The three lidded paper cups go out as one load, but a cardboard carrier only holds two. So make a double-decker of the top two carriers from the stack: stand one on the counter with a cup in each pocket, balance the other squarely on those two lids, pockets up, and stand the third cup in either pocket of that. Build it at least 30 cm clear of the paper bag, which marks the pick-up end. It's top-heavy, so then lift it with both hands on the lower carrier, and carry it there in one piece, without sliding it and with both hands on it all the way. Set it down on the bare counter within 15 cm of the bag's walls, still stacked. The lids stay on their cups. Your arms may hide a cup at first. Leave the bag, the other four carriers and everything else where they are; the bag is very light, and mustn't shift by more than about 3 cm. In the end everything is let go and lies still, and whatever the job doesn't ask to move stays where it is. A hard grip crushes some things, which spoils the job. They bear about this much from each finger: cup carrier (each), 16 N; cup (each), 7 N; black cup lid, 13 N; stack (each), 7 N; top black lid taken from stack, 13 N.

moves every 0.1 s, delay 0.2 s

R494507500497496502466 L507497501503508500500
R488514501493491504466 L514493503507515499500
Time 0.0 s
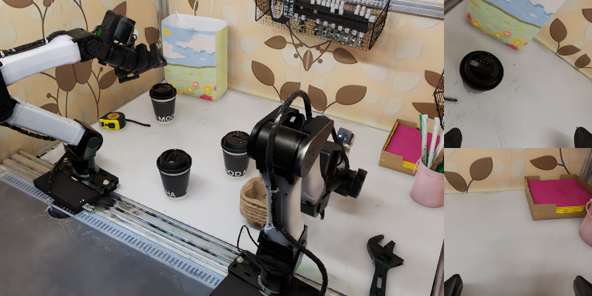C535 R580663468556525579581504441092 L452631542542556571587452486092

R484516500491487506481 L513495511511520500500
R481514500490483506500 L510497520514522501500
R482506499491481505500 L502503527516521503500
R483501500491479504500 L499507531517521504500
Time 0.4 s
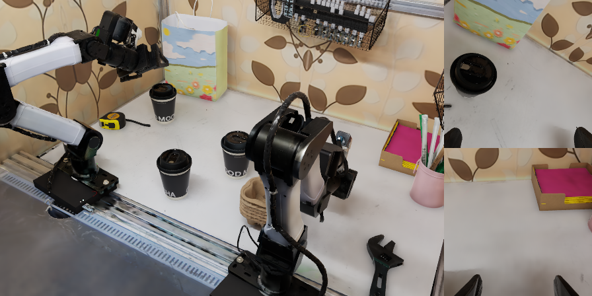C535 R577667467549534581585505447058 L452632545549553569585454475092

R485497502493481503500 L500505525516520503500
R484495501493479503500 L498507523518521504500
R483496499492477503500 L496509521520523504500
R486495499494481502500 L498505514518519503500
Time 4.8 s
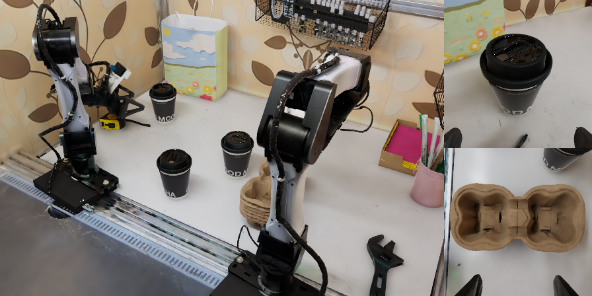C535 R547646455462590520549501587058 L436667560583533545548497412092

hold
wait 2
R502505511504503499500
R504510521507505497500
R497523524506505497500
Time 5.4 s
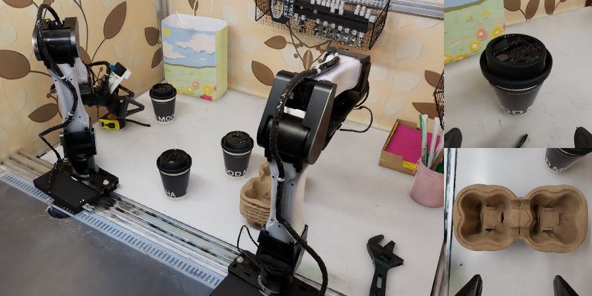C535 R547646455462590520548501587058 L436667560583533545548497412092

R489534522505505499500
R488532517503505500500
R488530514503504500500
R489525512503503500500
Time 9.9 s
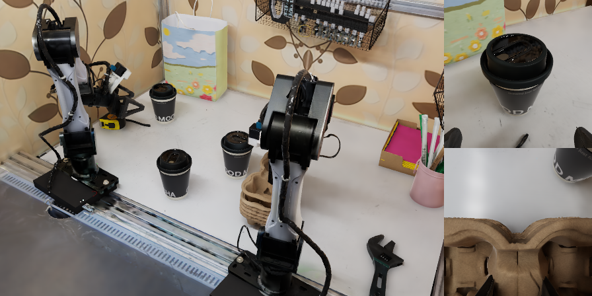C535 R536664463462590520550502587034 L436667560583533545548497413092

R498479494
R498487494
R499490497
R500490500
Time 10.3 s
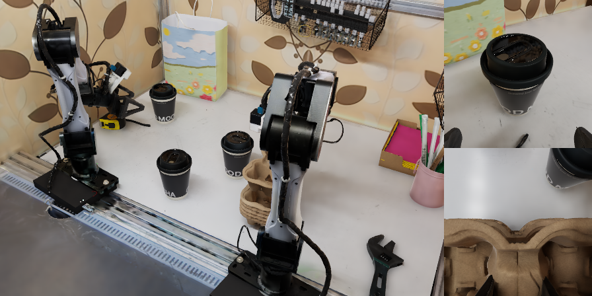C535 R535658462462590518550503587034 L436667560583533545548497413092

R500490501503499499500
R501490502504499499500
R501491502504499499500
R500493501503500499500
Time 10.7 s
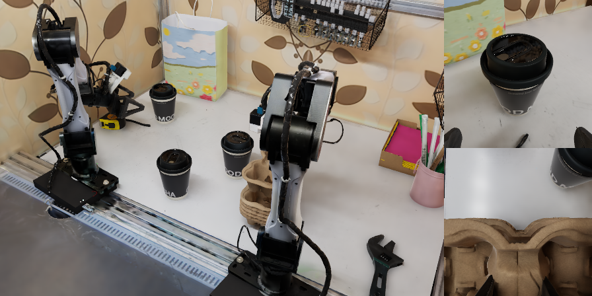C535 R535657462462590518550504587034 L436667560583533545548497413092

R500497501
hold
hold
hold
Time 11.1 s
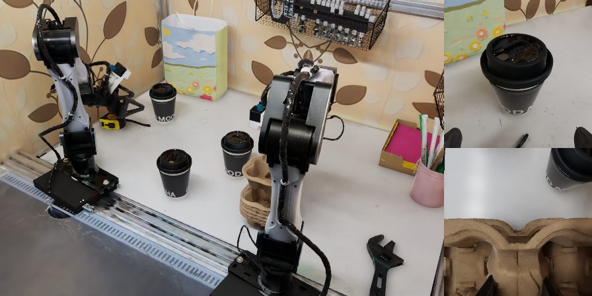C535 R535655462462590521550501587034 L436667560583533545548497413092

R503500504500504500500
R505499507499509500500
R510498512499515500500
R515497516500520500500
R520497518500524499500
R523497520499526499500
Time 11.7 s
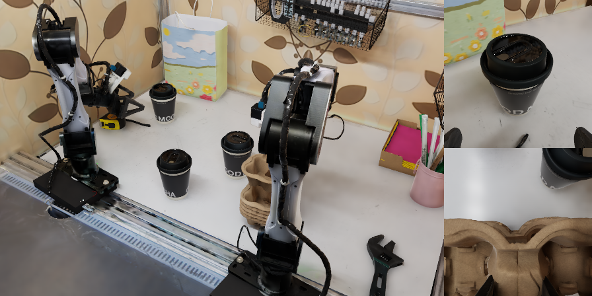C535 R536654464464590524557502582034 L436667560583533545548497413092

R525496521499528499500
R526496522499529499500
R527498522499530499500
R528499522499530499500
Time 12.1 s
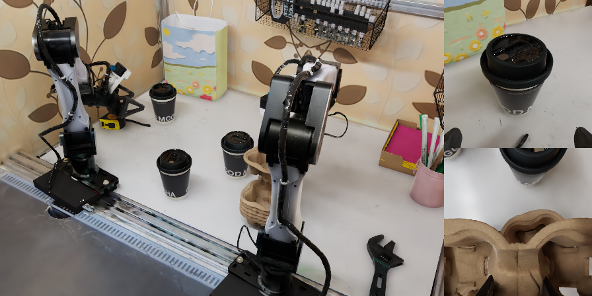C535 R541651468470590531575502566034 L436667560583533545548497413092

R528499522499530498500
R529498523499530498500
R529498523499530498500
R530498523500531498500
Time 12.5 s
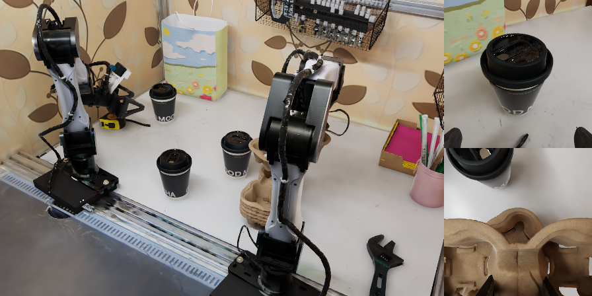C535 R547650473479591537590503544034 L436667560583533545548497413092

R530498522500531498500
R530497522500531498500
R530496524500531498500
R530496524501531497500
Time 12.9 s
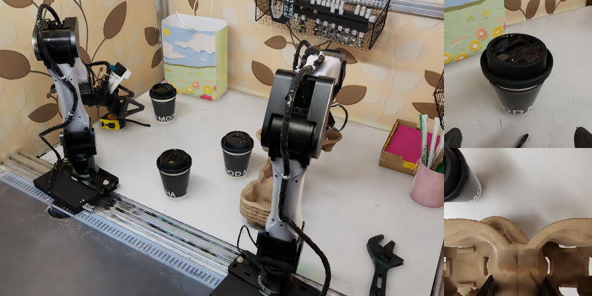C535 R553648477490591539598503519034 L436667560583533545548497413092

R531496526502531497500
R531497527503531497500
R528501532505531497500
R526505535506531496500
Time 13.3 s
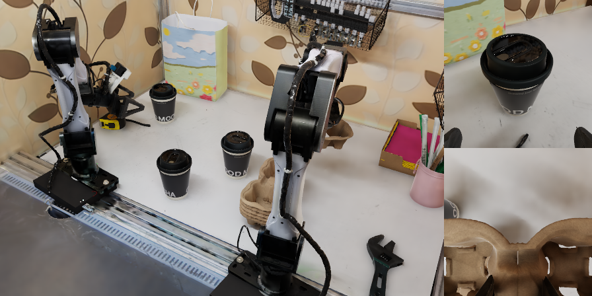C535 R560646482502592540600502491034 L436667560583533545548497413092

R520517537506530496500
R516525540506530497500
R513521532505524497500
R510526530504521497500
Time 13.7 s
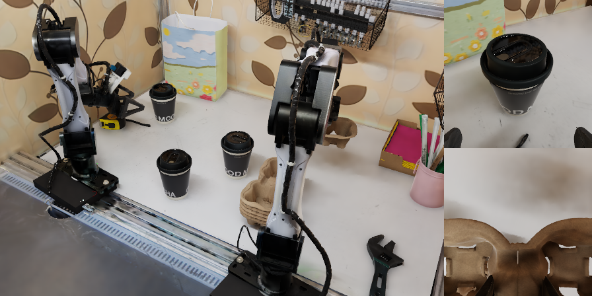C535 R562650491512591540594502467034 L436667560583533545548497413092

R508529528504520497500
R506533529503519497500
R504539529503518497500
R504541528502517497500
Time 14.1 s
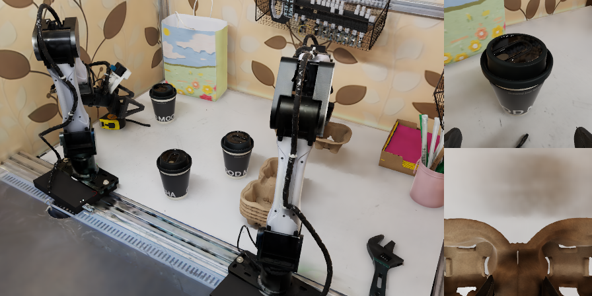C535 R561658498518591538588502452034 L436667560583533545548497413092

R505537526503514496500
R505535521502512496500
R506531516502509496500
R506527513502507496500
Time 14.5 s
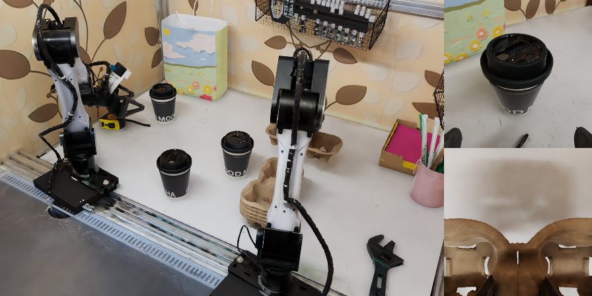C535 R559670503522592534582502443034 L436667560583533545548497413092

R507525509501506496500
R506524505500505496500
R506523502500504496500
R506523500499504496500
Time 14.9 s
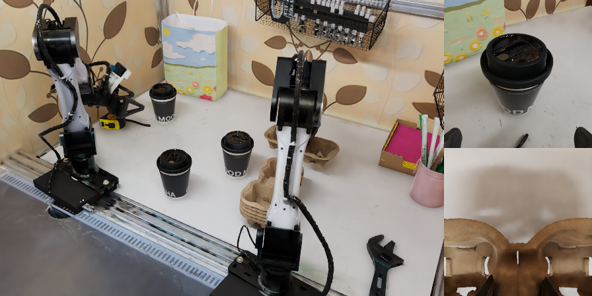C535 R559675506523591534580502440034 L436667560583533545548497413092

R507522499499503496500
R507521499499503496500
R506519499499503496500
R506518499499503496500
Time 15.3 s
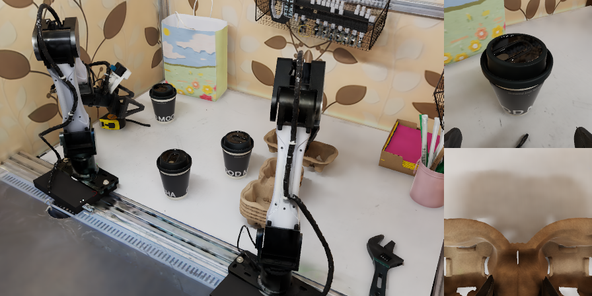C535 R559678506523592533579502439034 L436667560583533545548497413092

R506518500499503496500
R506517499499503496500
R506516499499502496500
R506514499499502496500
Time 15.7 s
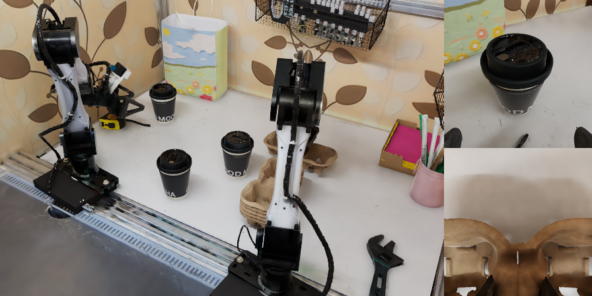C535 R559679506523592533579502439034 L436667560583533545548497413092

R507513500499502496500
R507513499499502496500
R506513499499502496500
R506511499499502497500
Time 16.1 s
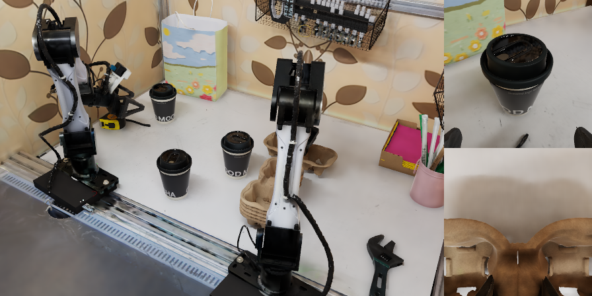C535 R559680506524592533579501439033 L436667560583533545548497413092

R504506500
R503501501
hold
hold
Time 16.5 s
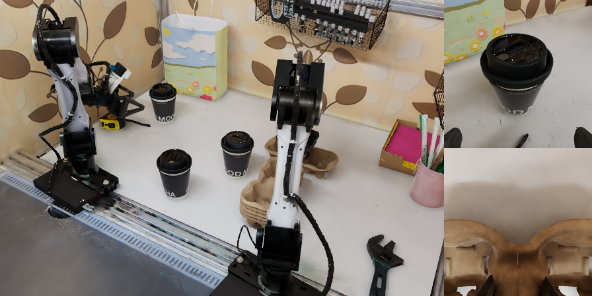C535 R560683506527591531578498438033 L436667560583533545548497413092

hold
hold
R499500499500500500524 L502499507502499500500
R499500499500500500524 L504499514504498501500
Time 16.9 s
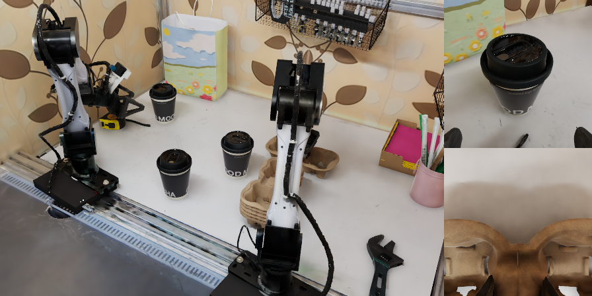C535 R560683506527591532578498438033 L436667560583533545548497413092

R500497498500500499514 L513505518503501500500
R500492498501500498500 L522511518501503500500
R499483495502501497500 L527514518500506500500
R497473493503501496500 L527511521501507500500
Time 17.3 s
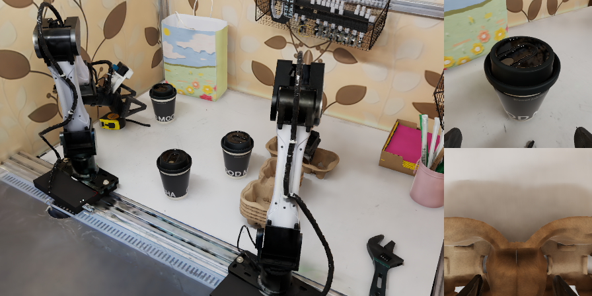C535 R561683505528591531578497437057 L439669563584532543546497411092

R493459491505500496500 L525507522502507501500
R490448489507500495500 L525506519502507501500
R484444486507500495535 L521506513501506500500
R480448484505499496535 L518506510501505500500
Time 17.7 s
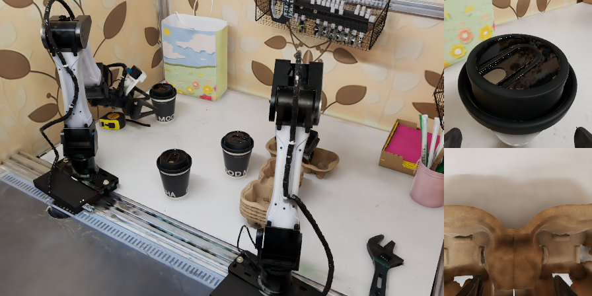C535 R559678503531590532578496437057 L449673568588533535538497407092

R482460485503499497518 L512505507
R481463486502499497500 L510503505500502500500
R479462487503498497500 L508502504
R477458488504498497500 L507502504500501501500
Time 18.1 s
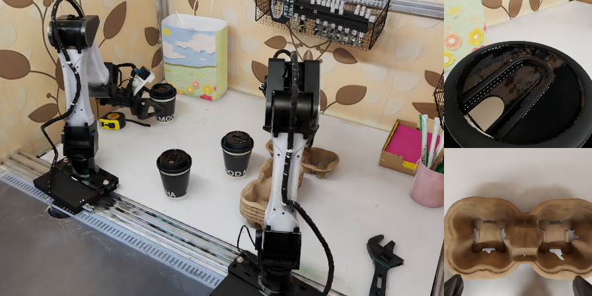C535 R552665500533587537579496439091 L453675569590532530533497406092

R474453491508496497500 L505502503
R473451492511496497500 L503502503
R474453494512496497500 L502503502
R471460488512494496500 L502503502
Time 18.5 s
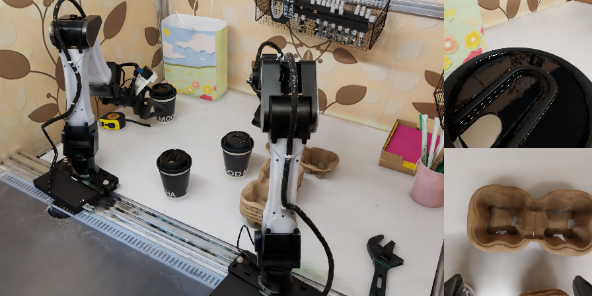C535 R543657498534584542582496443091 L455675570590532529532497405092

R469469483511493496500 L502502502
R472476481510493496500 L502502502
R471479481512492496500 L501501501
R471480481513492496500
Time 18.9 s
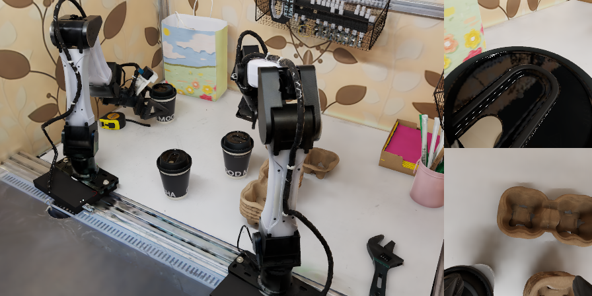C535 R532649494532579552587497451091 L455675570590533529532497405092

R470482479513492496500
R468482480514492497500
R469482480515492498500
R469484480515492498500
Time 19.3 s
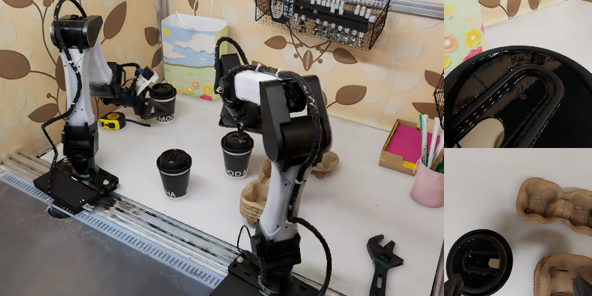C535 R521648486529573562592496462091 L455676571590533529532497405092

R469483480515492499500
R468483481516492500500
R469483481516492500500
R468483481516492501500
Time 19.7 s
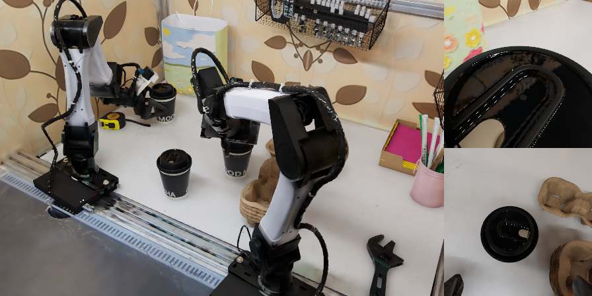C535 R509648478522566572596496474091 L455676571590533529532497405092

R467482482516492502500
R467481482516492503500
R480482489512496503500
R479483489512495505500
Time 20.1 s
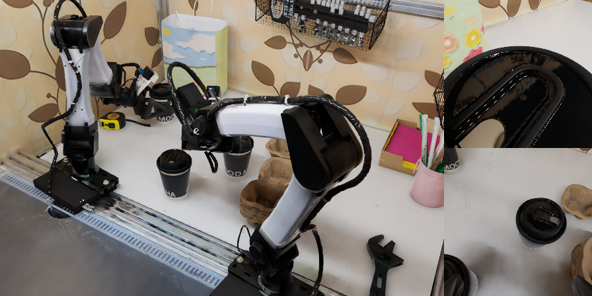C535 R497647471512557581599496488091 L455676571590533529532497405092

R475483488513494506500
R467484482514491506500
R463487480515489508500
R465489481516489510500
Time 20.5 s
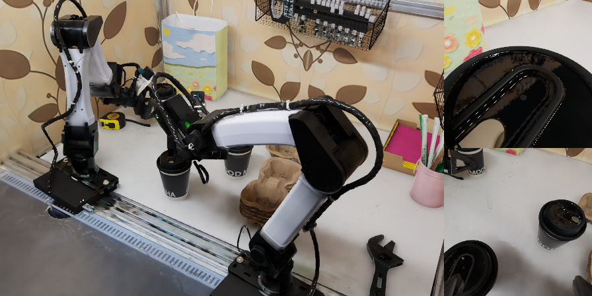C535 R487646466503550586600498498091 L455676571590533529532497405092

R473491486514491510500
R481499488512493508500
R487506489511493507500
R491513488509493505500
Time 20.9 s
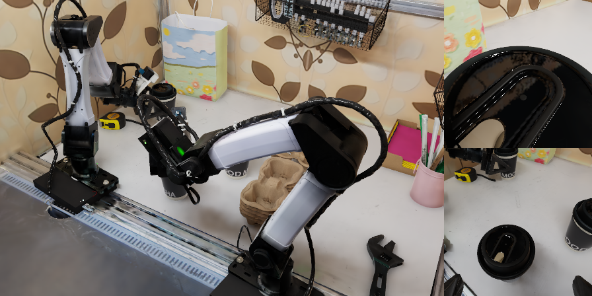C535 R478650460489541590599502511091 L455676571590533529532497405092

R496517490508494503500
R497513493507496503500
R498511495506497502500
R498507497505497502500
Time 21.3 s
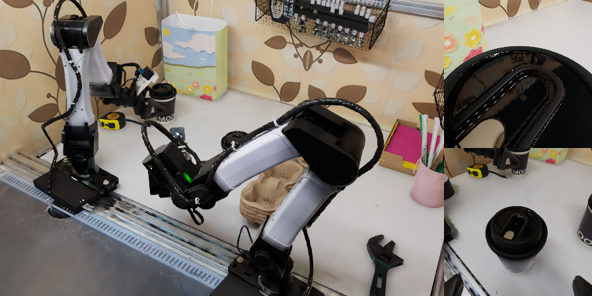C535 R478660455483538591598501518091 L455676571590533529532497405092

R498503498504498502500
R498501498504498502500
R498500498503498502500
R498500499503498501500
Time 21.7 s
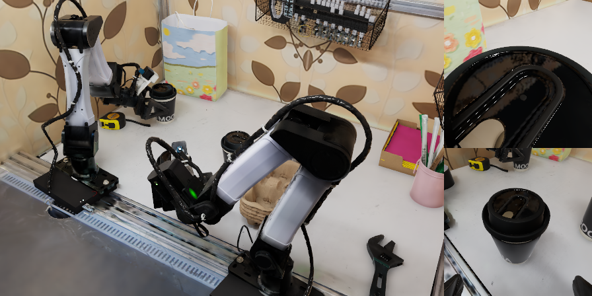C535 R478665454481536591598499520091 L455676571590533529532497405092

R499500499503499501500
R498501499503498500500
R499501499
R499499500
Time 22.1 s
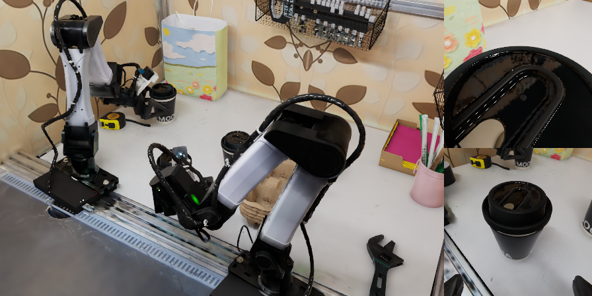C535 R479668453480536591598499522091 L455676571590533529532497405092

R497496500
R497494500
R497494501
R498494501
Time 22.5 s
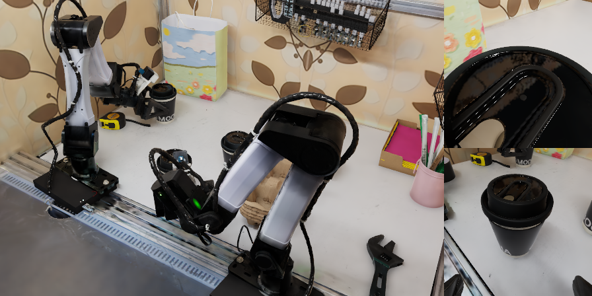C535 R479669452480536591597498522091 L455676571590533529532497405092

R499494501
R499494501
R499495501
R499496500
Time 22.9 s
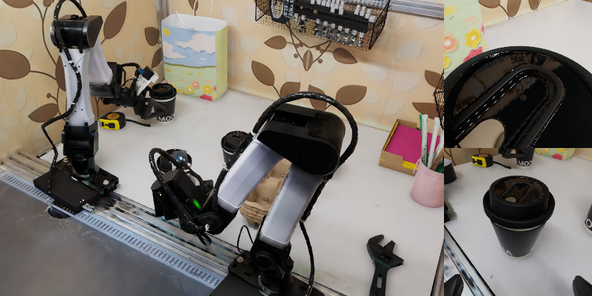C535 R479669453480535591597498522091 L455676571590533529532497405092

R499496500
R499497500
R500498500
hold
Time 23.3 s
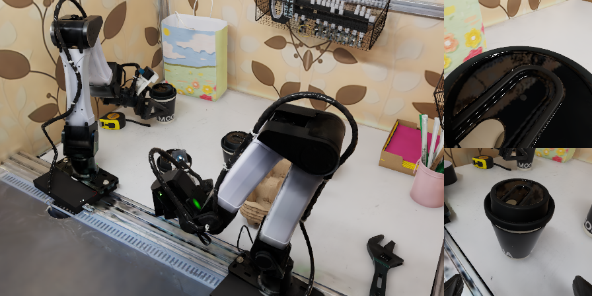C535 R478668453479534592597498523091 L455676571590533529532497405092

hold
hold
hold
L500500500500501500483
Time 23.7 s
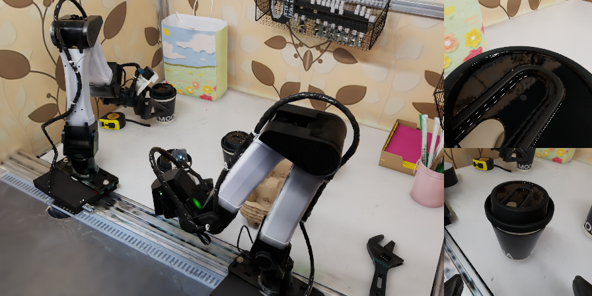C535 R478668453479534592597498523091 L455676571590533529532497405092

L500500500500501499483
L500500500500501499491
hold
hold
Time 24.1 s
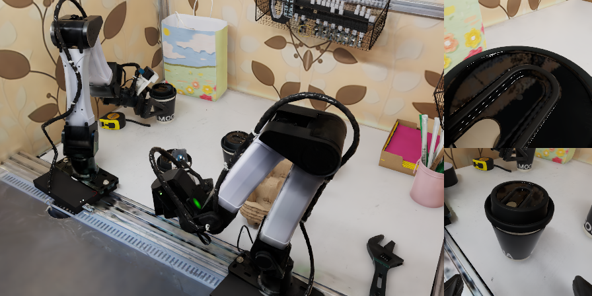C535 R478668453479534592597498523091 L455676571590533529532497405076

hold
L500498500
L500495501501500500500
L500483501
L500471501502500500500
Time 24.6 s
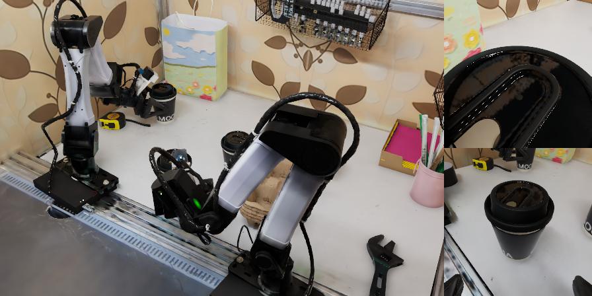C535 R478668453479534592597498523091 L455676570590533529531497405076

L499457502
L499448504502500500500
L500457503
L500470499
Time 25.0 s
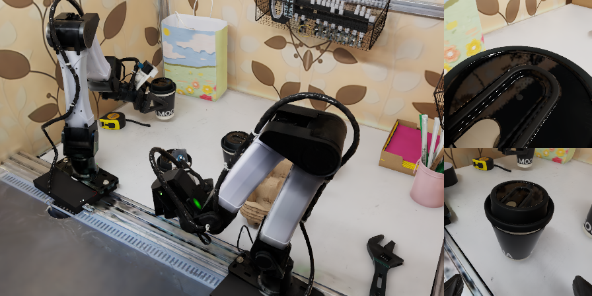C535 R478668453479534592597498523091 L455666571590532529531499405076

L500486496496500500500
L499493496496499500500
L499493499
L499491501
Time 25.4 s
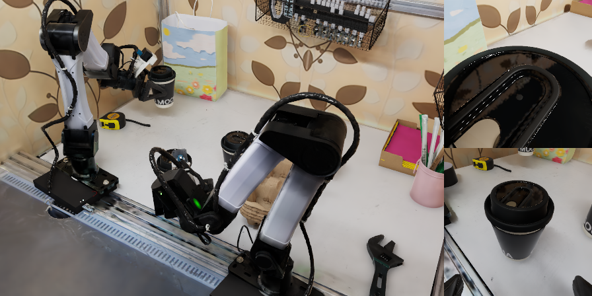C535 R478668453479534592597498523091 L455661570590533528531496405076

L500490502
L500490502
L500491502
L499493503
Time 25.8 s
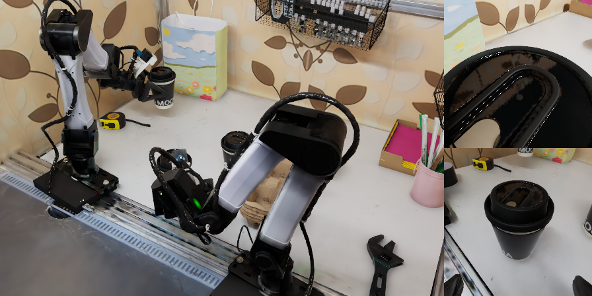C535 R478668453479534592597498523091 L455660570590533528531496405076

L499497502
L500499502
hold
hold
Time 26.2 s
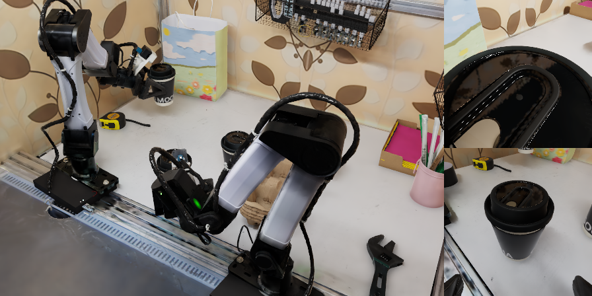C535 R478668453479534592597498523091 L455658571590532529531497405076

L505500499500501501500
L510499497
L523499491500505501500
L534498485501508501500
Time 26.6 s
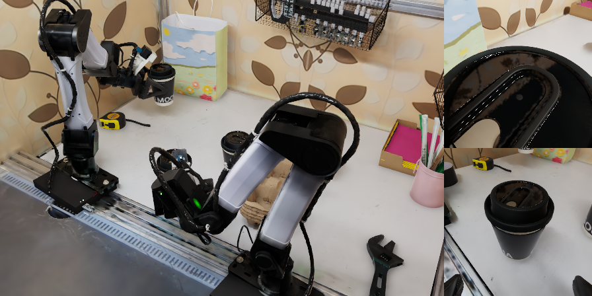C535 R478668453479534592597498523091 L456658570590532528531496405076

L534499485501508501500
L534498485502508501500
L534498485502507501500
L538497484502508501500
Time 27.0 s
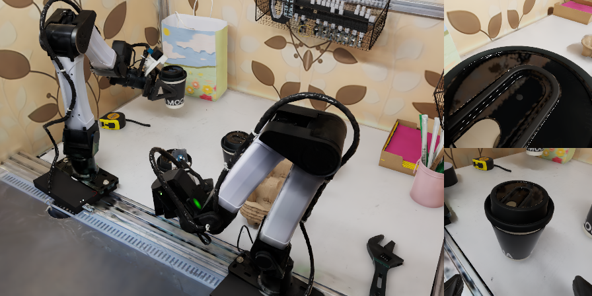C535 R478668453479534592597498523091 L467658564593533517520495402076

L529498489503506500500
L529497490503506500500
L531499489502507500500
L537499486502508501500
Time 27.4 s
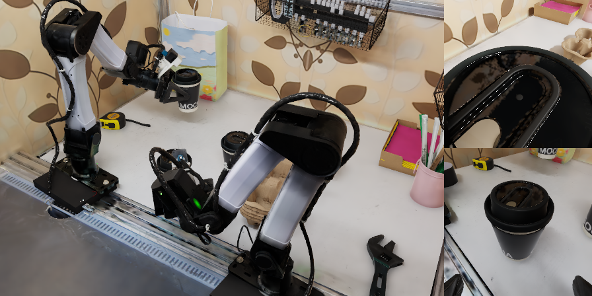C535 R478668453479534592597498523091 L478657557594533507510495401076

L531503489501507501500
L530506489500506502500
L531508489500507502500
L537507486500508502500
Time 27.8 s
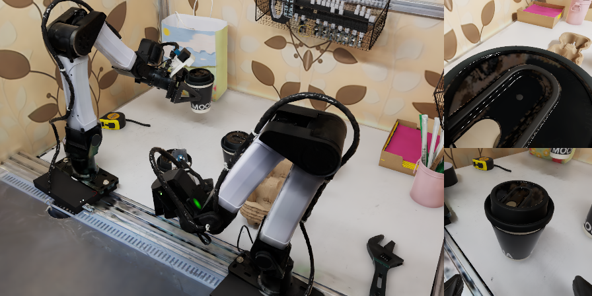C535 R478668453479534592597498523091 L488654551595532498499496400076

L531507487500507501500
L530508488500506502500
L532507488500506502500
L539506487500508502500
